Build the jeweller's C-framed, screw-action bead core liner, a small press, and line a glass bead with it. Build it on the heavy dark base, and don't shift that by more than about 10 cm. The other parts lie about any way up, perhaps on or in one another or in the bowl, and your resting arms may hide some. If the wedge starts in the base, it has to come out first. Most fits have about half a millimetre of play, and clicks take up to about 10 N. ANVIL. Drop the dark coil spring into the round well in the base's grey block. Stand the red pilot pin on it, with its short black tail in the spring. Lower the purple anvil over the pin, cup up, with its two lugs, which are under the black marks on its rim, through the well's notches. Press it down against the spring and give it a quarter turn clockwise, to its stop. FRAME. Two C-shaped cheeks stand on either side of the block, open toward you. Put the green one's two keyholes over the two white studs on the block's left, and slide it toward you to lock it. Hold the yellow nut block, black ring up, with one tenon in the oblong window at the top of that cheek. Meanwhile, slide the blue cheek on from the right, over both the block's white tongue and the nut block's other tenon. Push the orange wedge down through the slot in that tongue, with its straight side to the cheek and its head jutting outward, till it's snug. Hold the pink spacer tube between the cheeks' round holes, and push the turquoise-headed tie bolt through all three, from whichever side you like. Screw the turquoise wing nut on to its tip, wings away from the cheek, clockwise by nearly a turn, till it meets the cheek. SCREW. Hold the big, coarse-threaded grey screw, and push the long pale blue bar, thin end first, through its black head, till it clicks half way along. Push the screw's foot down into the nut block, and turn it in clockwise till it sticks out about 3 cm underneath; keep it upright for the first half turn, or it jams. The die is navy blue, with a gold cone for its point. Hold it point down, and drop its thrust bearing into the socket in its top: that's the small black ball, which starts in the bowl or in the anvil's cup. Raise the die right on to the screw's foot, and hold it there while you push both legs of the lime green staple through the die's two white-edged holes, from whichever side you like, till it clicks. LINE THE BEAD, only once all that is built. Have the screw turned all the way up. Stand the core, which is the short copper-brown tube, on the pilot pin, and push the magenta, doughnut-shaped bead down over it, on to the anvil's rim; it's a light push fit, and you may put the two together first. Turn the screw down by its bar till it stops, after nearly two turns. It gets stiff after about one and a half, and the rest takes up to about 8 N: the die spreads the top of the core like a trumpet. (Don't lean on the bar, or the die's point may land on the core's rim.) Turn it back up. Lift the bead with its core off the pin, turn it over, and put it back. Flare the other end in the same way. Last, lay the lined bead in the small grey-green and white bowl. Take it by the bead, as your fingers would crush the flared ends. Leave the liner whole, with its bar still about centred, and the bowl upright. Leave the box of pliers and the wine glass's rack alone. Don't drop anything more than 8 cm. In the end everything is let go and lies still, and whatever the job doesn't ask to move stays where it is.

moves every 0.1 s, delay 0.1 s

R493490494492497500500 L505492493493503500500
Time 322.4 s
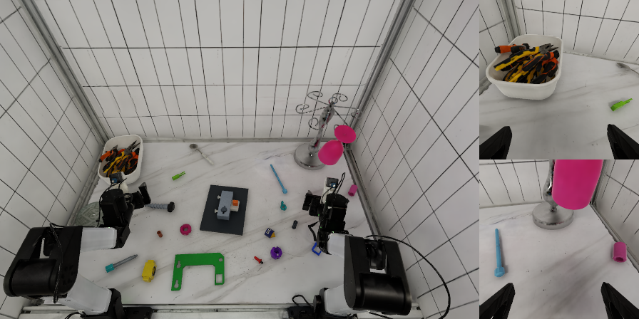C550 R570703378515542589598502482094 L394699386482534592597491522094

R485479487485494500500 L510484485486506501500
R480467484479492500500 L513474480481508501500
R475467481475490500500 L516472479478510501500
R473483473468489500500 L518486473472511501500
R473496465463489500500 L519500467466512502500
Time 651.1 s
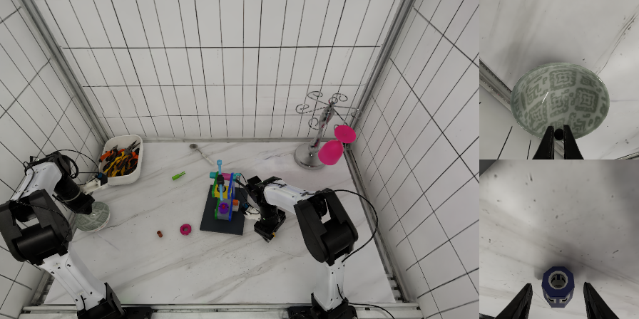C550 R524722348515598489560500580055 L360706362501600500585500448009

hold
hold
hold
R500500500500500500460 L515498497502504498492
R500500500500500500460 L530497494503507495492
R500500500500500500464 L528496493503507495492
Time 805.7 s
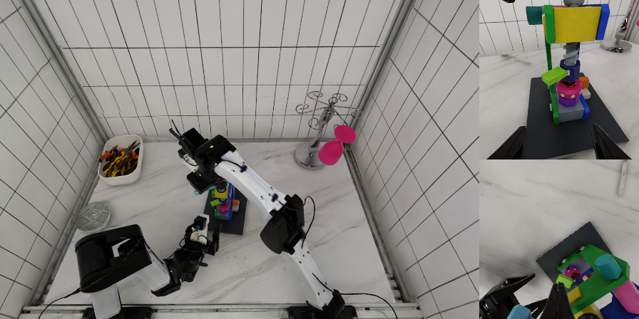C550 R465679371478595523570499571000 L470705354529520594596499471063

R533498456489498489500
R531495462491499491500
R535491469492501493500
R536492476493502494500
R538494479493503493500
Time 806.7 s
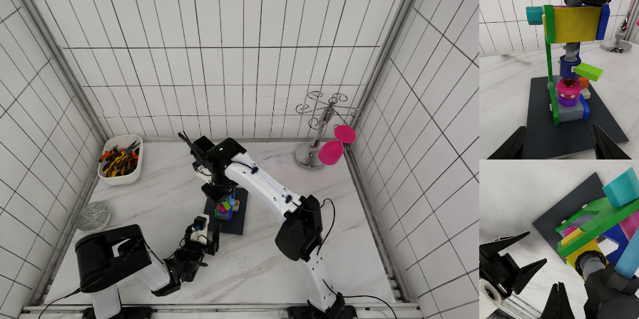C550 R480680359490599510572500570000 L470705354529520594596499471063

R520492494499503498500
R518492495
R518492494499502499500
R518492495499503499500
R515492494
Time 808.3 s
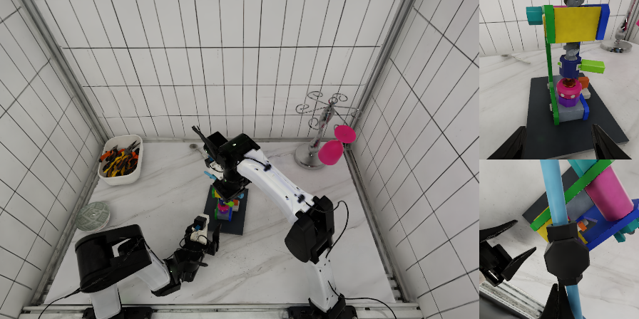C550 R488677359492599509576500566000 L470705354529520594596499471063

R499502499
R499502499
R498501500
R498500500
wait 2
R507499513501504501500
R516498526501508501500
R515497525501508501500
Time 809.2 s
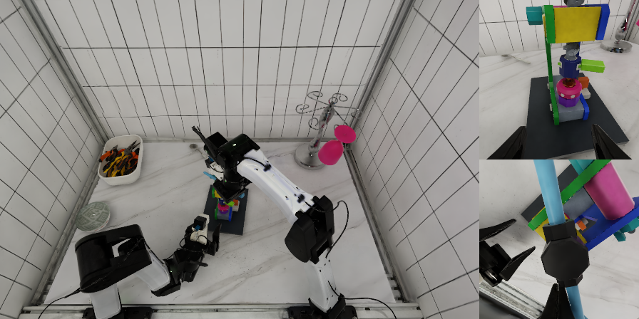C550 R489677360492599509576500565000 L470705354529520594596499471063

R511499535503508502500
R503503539504507503500
R498505533503505503500
R490505536505504505500
R482503539507502506500
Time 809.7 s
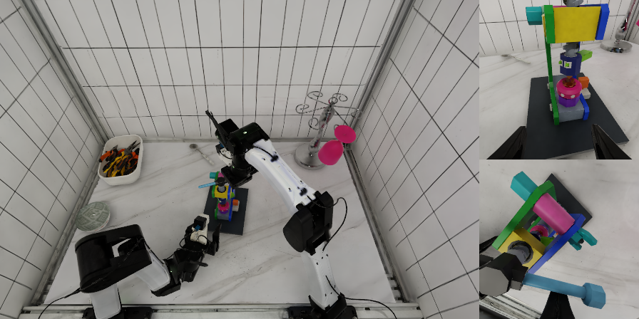C550 R494675371491599515582499557000 L470705354529520594596499471063

R481503534507501506500
R474502532509499508500
R468500530511498509500
R468498528511498510500
R460497524512496511500
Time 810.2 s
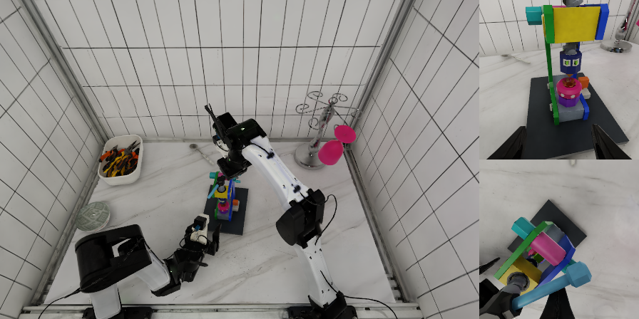C550 R489674381486596524583498556000 L470705354529520594596499471063

R451495515512493511500
R455497510510493510500
R452499500508491509500
R453501492505490507500
R461499492504492506500
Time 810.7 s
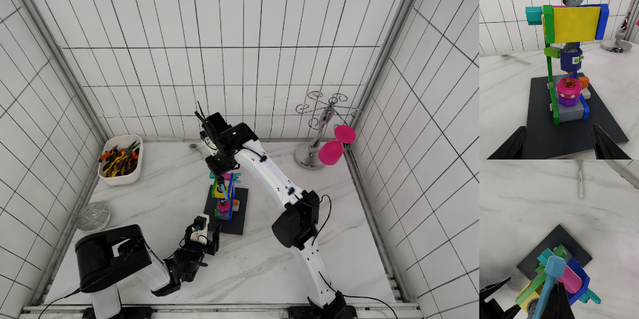C550 R477673383477592533580498561000 L470705354529520594596499471063

R463497481502491505500
R465498474499490503500
R470499475499491503500
R477501464494490500500
R485505456491490496500
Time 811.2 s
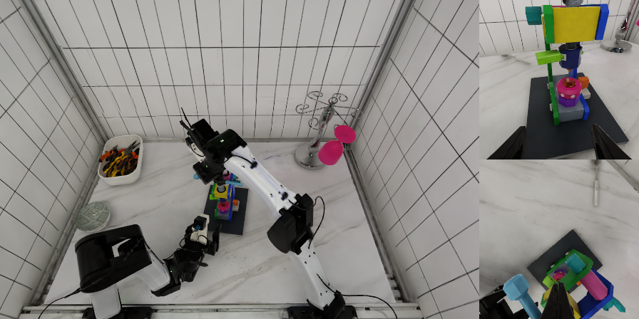C550 R468672378474590534574496567000 L470705354529520594596499471063

R492505461490492496500
R504503457488493494500
R514501454486494491500
R515499462488496493500
R524497464489498494500
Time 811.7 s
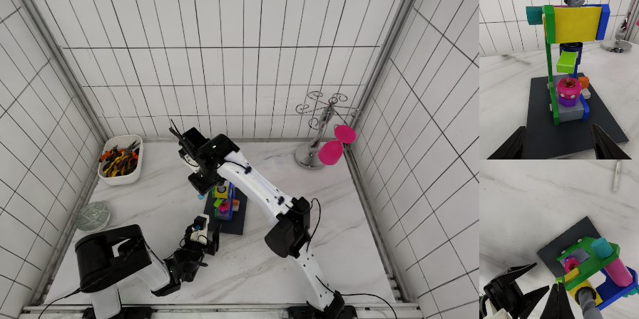C550 R468673367479595525570496571000 L470705354529520594596499471063

R531497465489499494500
R529498469490499495500
R526499478492501497500
R521500487494502499500
R515500493496502500500
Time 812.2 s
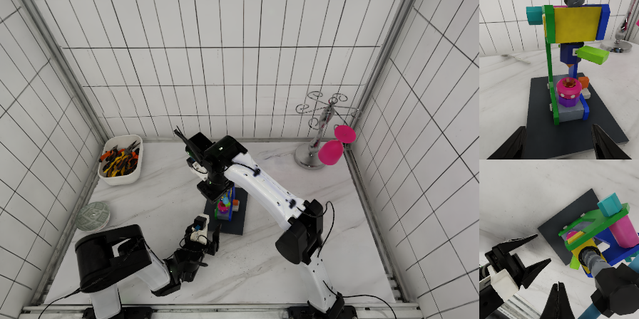C550 R477672357487598517569497572000 L470705354529520594596499471063

R514497499497503502500
R513496501498503502500
R513496501498503502500
R509495500499502502500
R507495500499502503500
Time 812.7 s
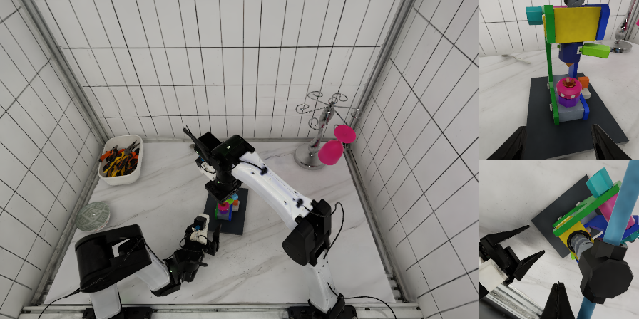C550 R483673358489598515572497569000 L470705354529520594596499471063

R506496501499502503500
R507496502499502503500
R508496503499502503500
R508496503499502503500
R505496502499502503500
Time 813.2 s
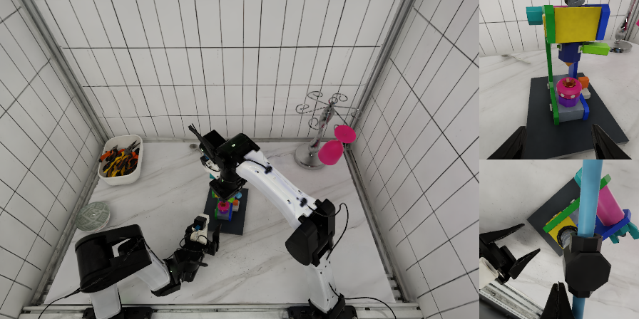C550 R486672359489598515574498567000 L470705354529520594596499471063

R503496500499501503500
R502496499
R501497499
R501497499
R501497499
R501497499
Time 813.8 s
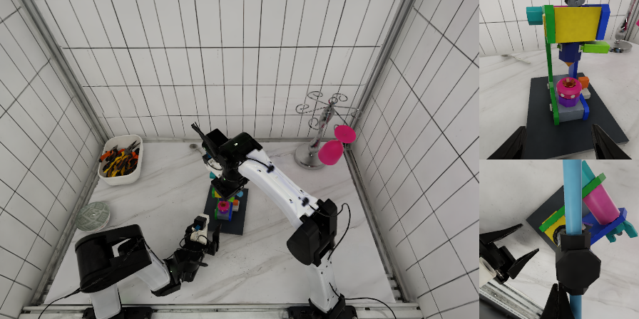C550 R487672359488598515575499566000 L470705354529520594596499471063

R500497499
hold
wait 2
R495491498502499502500 L504501505
R491481496504497504500 L507502510501499499500
R491466496509498508500 L511502515
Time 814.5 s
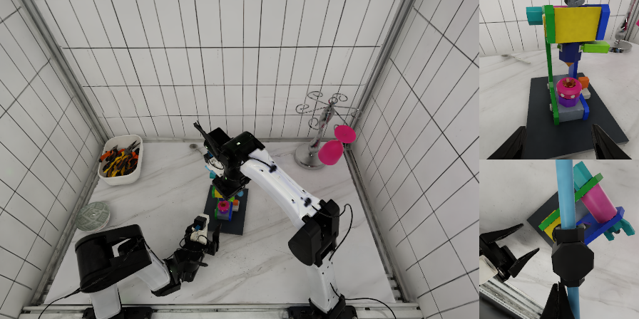C550 R487671359487598515575500566000 L470705354529520594596498471063

R494453497513498511500 L513504516502499499500
R495461497511499510500 L508504513
R507472497511502509500 L507503512
R519486498510505507500 L507502512502499501500
R526495498508507506500 L508502513
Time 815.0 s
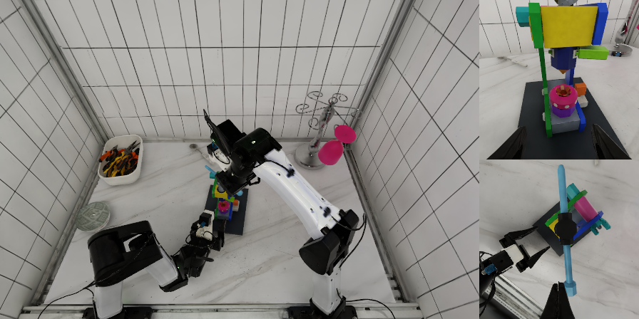C550 R491660356479595524575500566000 L474706358528518594596497472063

R530494502510509507540 L508504513
R531493506511511507540 L507505514501499501500
R529496506511510506540 L506505514
R530495507511510506540 L506506514
R532495507511510506540 L505505515
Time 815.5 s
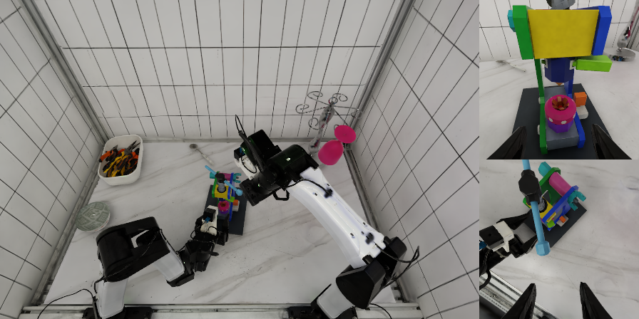C550 R506659351477591533583500556056 L477705362527516595596497473063

R531495507511510506527 L505505515
R528494506510509506511 L505506514
R522495507509507505500 L504508511
R517496508508505504500 L504509510
R513498508507504503500 L503509509499500503500
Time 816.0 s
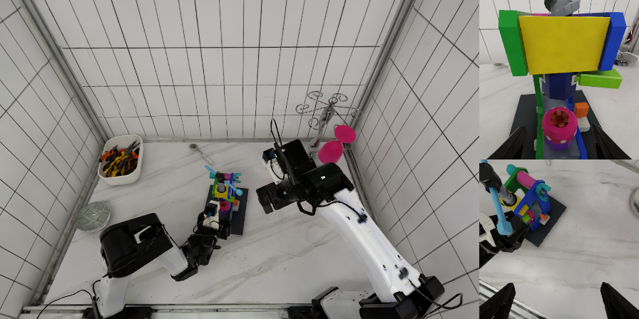C550 R521658350478587545590500544093 L478705367527514595596496474063

R509498507506502502500 L502510508499500503500
R506497507506501502500 L502510507499500503500
R502496508505500502500 L501510506499500503500
R499497508504499502500 L502508508499500503500
R496497509503498502500 L502508510
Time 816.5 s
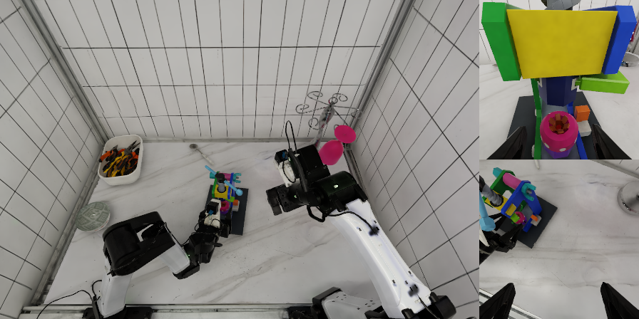C550 R527658349479585549592500539093 L479705369526514596596496474063

R494498508503498501500 L503508512
R494498508503498501500 L503510512498501503500
R494498508503498501500 L502511509498501503500
R494498508503498501500 L502511506498501504500
R494499507 L501511503498501504500
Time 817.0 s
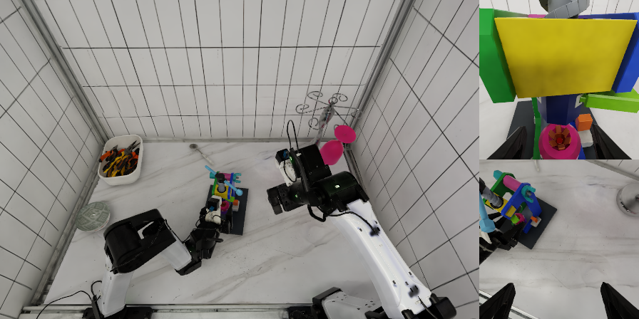C550 R527658350479584550592500539093 L480705372526513596597496474063

R495500505 L501511503498501504500
R497501503 L501510503498500503500
R499502502 L501510503498500503500
R499502501 L500509502498500503500
L499506502
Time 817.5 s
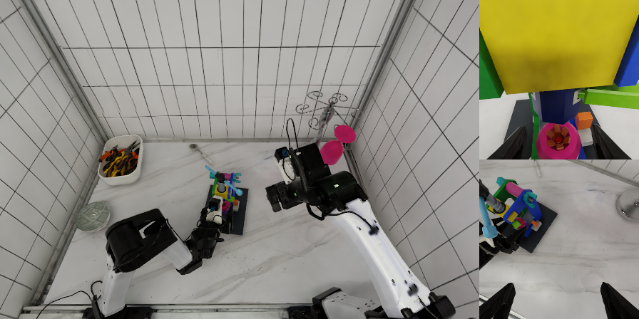C550 R526657351478582552592500540093 L480706372526515595596497474063

L499502501
hold
hold
hold
hold
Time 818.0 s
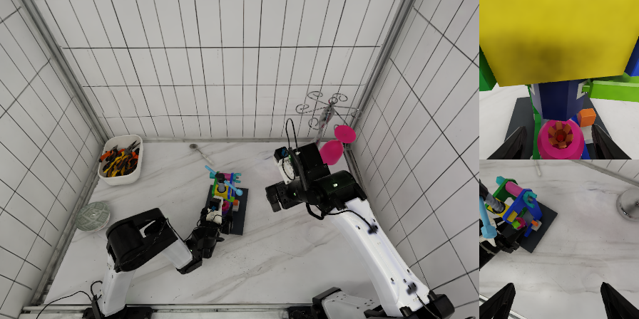C550 R526658352478583552592500540093 L480708373526516595596499474063

L501499500501500499486
L502499500501500499486
L502499499501500499460
L501498499501500499460
L501497499501500499460
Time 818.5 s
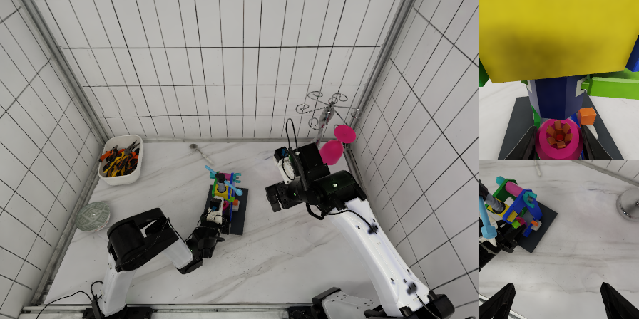C550 R526658352478583552592500540093 L480708373526516595596499474041

L501497499501500499460
L501497499501500499460
L501494500
L500490500
L500487500
L500484500
L500481500
L500478500
